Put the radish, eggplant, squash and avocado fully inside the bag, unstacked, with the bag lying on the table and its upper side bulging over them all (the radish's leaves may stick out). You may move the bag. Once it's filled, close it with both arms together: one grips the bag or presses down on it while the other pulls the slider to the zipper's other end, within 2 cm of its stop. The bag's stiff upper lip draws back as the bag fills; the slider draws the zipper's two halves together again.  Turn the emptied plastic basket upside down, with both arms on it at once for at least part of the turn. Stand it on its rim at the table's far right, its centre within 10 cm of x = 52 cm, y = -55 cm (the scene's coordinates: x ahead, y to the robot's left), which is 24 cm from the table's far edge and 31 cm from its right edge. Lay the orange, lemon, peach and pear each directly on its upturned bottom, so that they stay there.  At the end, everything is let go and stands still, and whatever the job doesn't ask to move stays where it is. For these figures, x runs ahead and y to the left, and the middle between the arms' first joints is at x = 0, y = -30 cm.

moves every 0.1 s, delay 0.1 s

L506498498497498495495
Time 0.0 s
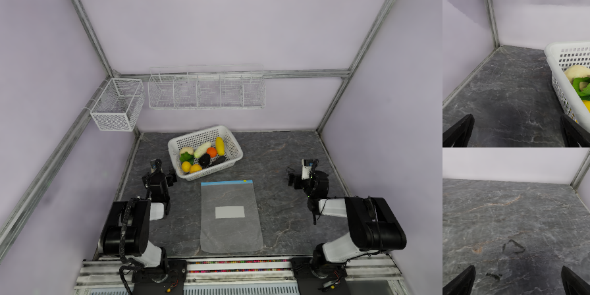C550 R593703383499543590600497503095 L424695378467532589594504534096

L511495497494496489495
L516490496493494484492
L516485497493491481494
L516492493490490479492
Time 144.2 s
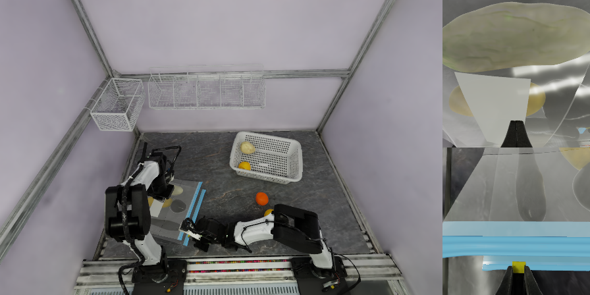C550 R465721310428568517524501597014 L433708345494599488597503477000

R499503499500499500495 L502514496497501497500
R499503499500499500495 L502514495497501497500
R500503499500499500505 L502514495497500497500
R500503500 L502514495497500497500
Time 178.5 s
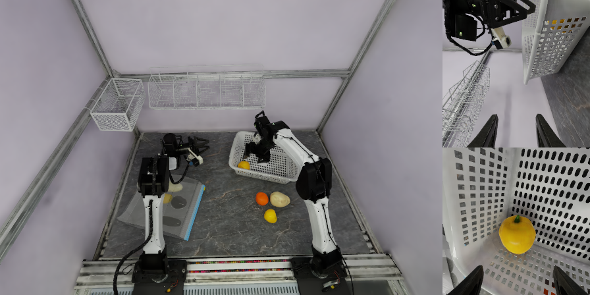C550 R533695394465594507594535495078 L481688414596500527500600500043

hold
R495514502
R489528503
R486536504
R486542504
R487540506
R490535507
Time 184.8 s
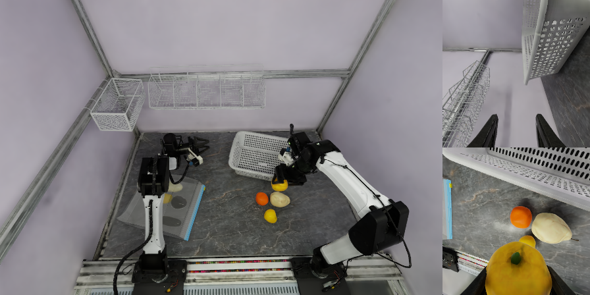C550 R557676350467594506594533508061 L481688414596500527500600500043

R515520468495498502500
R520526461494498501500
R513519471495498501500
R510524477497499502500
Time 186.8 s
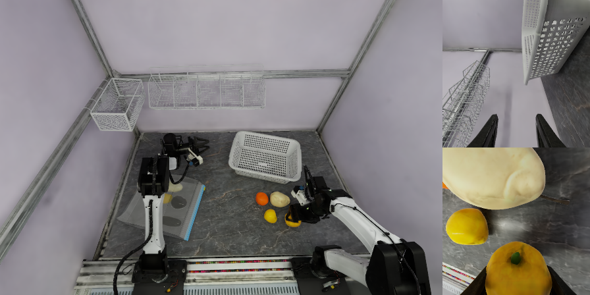C550 R574709326467594507594532507061 L481688414596500527500600500043

R497519490495500503500
R497520490495500503500
R497520490494500503500
R497517490494500503500
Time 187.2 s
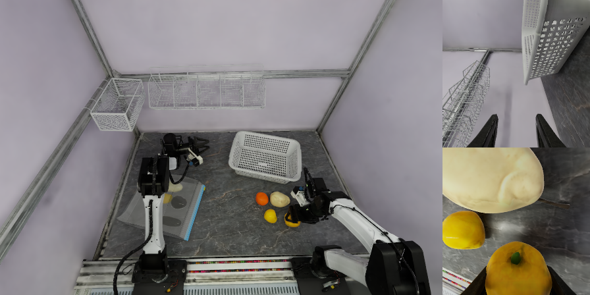C550 R575712326467594508594532508061 L481688414596500527500600500043

R497514490494500503500
R497511490494500503500
R497511489494501503500
R497511488494501503500
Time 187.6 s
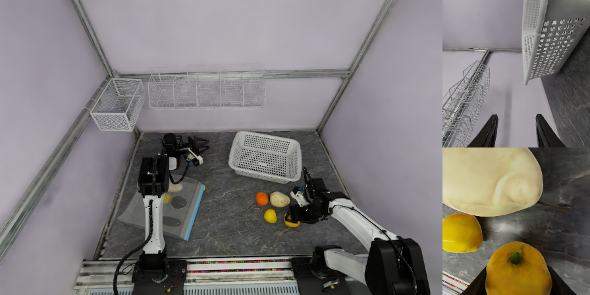C550 R575713327467594508594532509061 L481688414596500527500600500043

R497511488493501503500
R497509490494501503500
R498505494496500502500
R498503496
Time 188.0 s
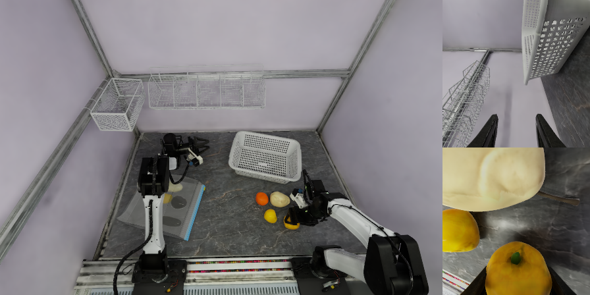C550 R574715325466594505594534506061 L481688414596500527500600500043

R498502496
R498502496
R498502496
R498502496
R499502496
R499502496
R499502496
R499502496
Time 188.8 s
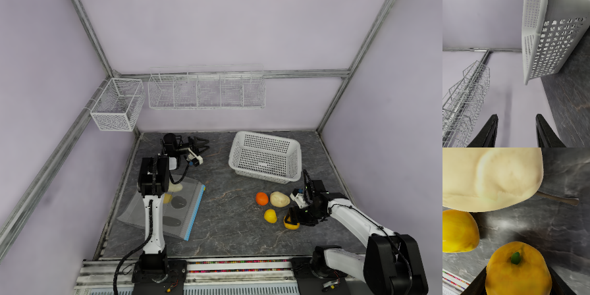C550 R574715325465594505594535506061 L481688414596500527500600500043

R499502496
R499502496
R499502496498500500515
R499502496498500500515
R500501498499500500509
R501497503
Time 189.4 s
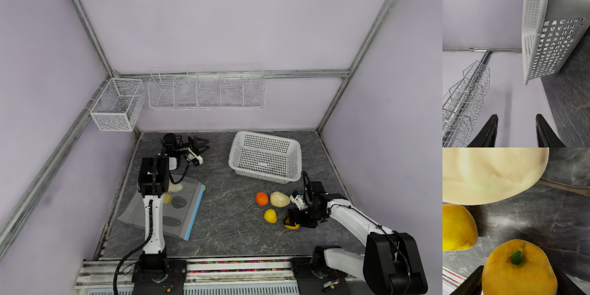C550 R574716323464593502593536505075 L481688414596500527500600500043

R501496504
R502497504
R504482503
R507466503
R510453503
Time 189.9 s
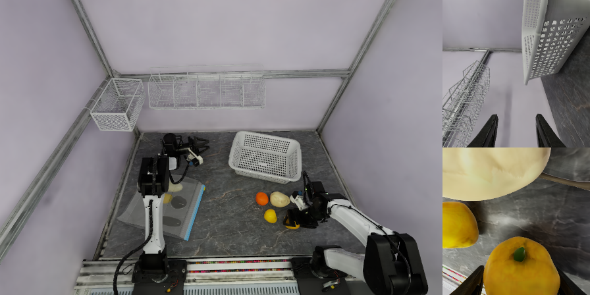C550 R574714323464593502593536505075 L481688414596500527500600500043

R511450501
R509468494
R505485491496499499500
R504496491496499499500
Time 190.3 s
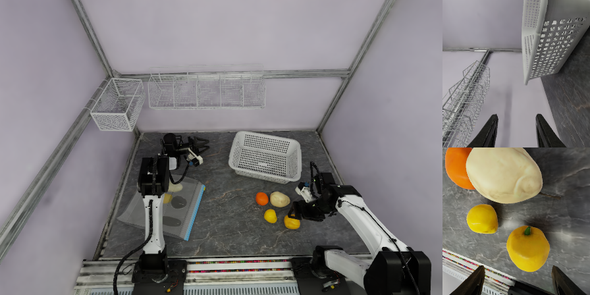C550 R576701324464593505593536506075 L481688414596500527500600500043

R503497496
R503497500
R503497503
R503497504
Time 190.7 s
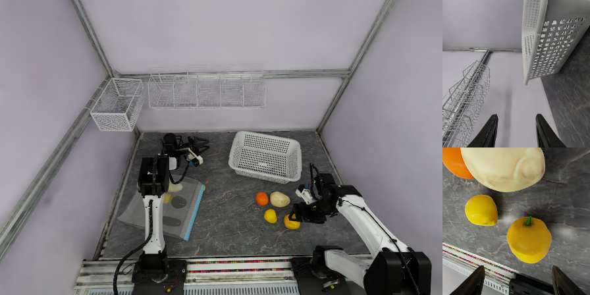C550 R576701323464593502593536505075 L481688414596500527500600500043

R503498504
R502500502
hold
hold
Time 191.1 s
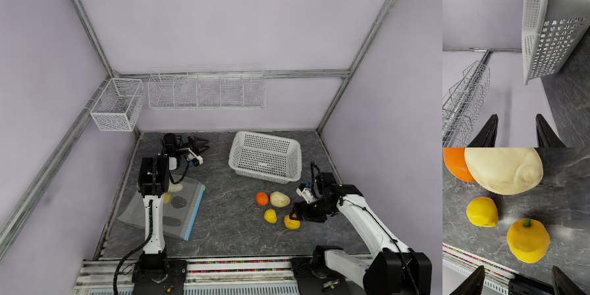C550 R576700324464593503593536506075 L481688414596500527500600500043

hold
R505497509507496497500
R510493518514492495500
R512490527520489494500
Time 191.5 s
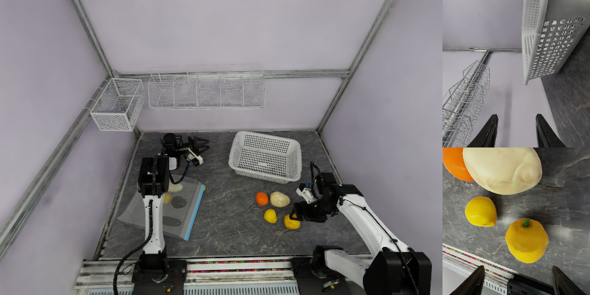C550 R577700324465594504593535508075 L481688414596500527500600500043

R513487533524487493500
R512486534525486493495
R512485535526486493495
R511484536526485493500
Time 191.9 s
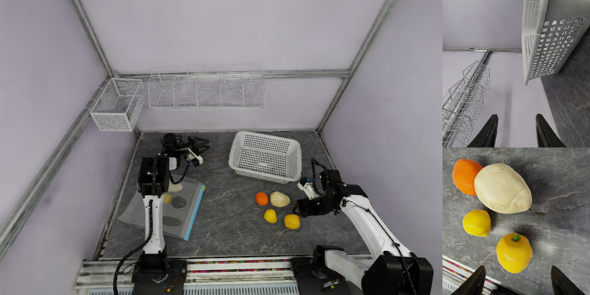C550 R581698331468593518593527524072 L481688414596500527500600500043

R511483537527485492500
R510482538528485492500
R510481539529485493500
R510480539529484493495
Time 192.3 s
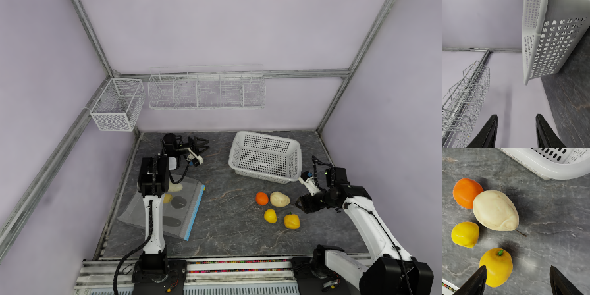C550 R585695340471590534590514541070 L481688414596500527500600500043

R508481538528484494495
R506482537528483494495
R505483537528483494500
R504484536527483494500
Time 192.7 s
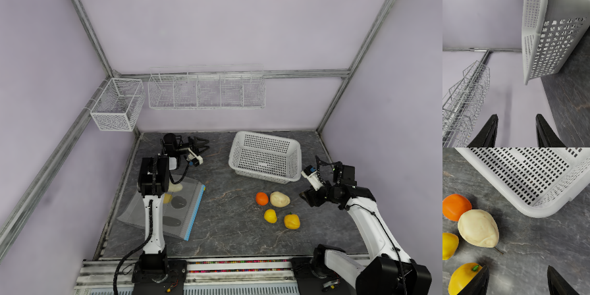C550 R589690351472580553583493555064 L481688414596500527500600500043

R503486535526482495500
R503485535527482495500
R504484534528482495500
R503483534528482494495
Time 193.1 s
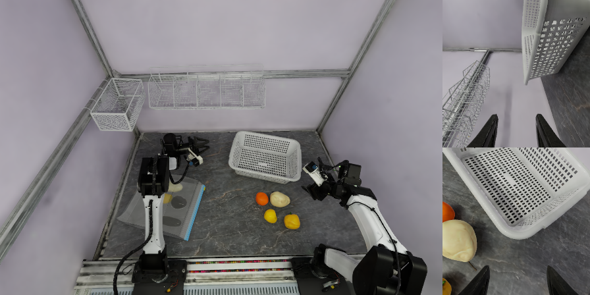C550 R592688359468571563575479562064 L481688414596500527500600500043

R502481534529482494495
R502480534529482494495
R502479532529482494500
R502478531529482494500
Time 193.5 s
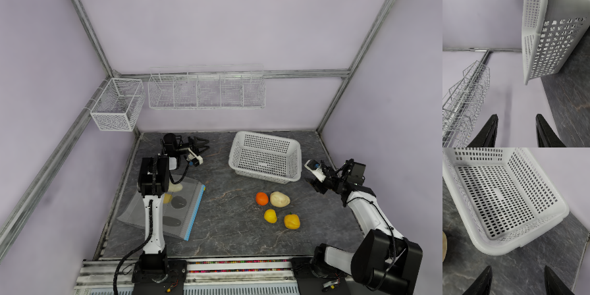C550 R596685369462558572565460565058 L481688414596500527500600500043

R502476531530481494500
R502474531531481493500
R503471531531481493500
R503467531532482492495
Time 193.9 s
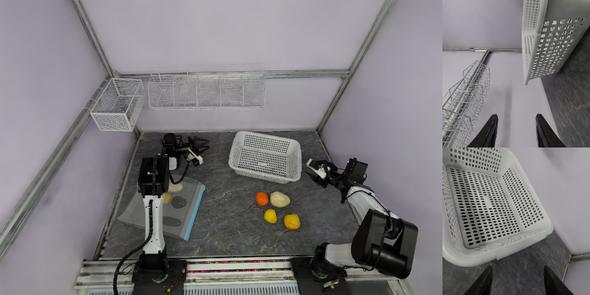C550 R598684378454545577554445564057 L481688414596500527500600500043

R503465531533482491495
R502469528533482491496
R502472525532482490500
R501476521532483490500 L511504502500503500500
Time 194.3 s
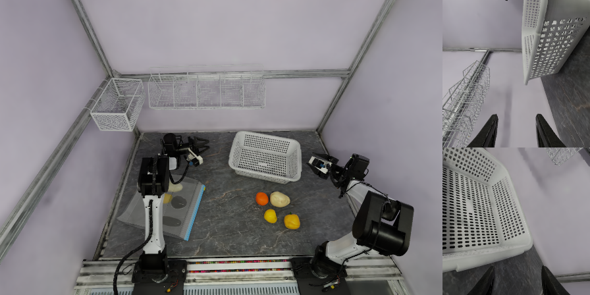C550 R601681389444527578540426554051 L481688414596500527500600500043

R501477519532483489500 L522508504500505500500
R500483515531484487500 L531511506500508500500
R499486512531484486500 L537516505499510500500
R498494506530485485495 L536517504498510500500
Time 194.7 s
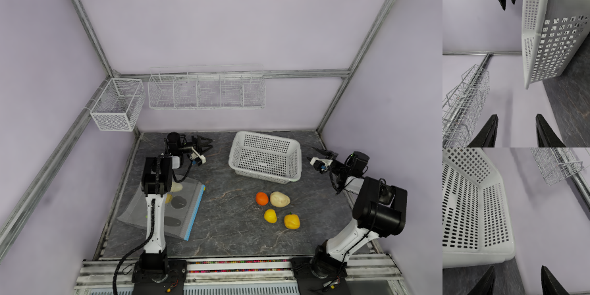C550 R603680395437515576529413541051 L487689416597499522500600502043

R497500502529486484495 L533517504497510500500
R496510499529488483495 L532516504497510501500
R495515498529488482500 L532515504497510501500
R495508497523491486500 L522512501497508501500
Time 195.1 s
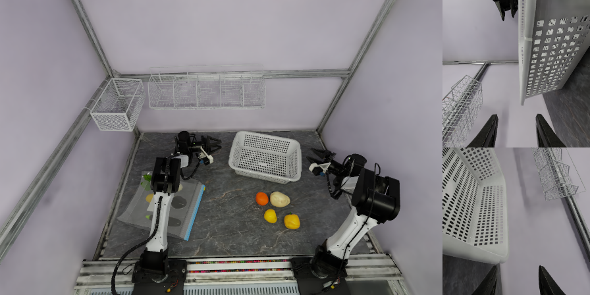C550 R603686397429505570512403520045 L499694419599500512500600503043

R495507497518494490500 L516511499497507500500
R495504498514496492500 L511511498497505500500
R496509499510497494500 L510509499497505500500
R496511499507497496500 L509507499498504500500
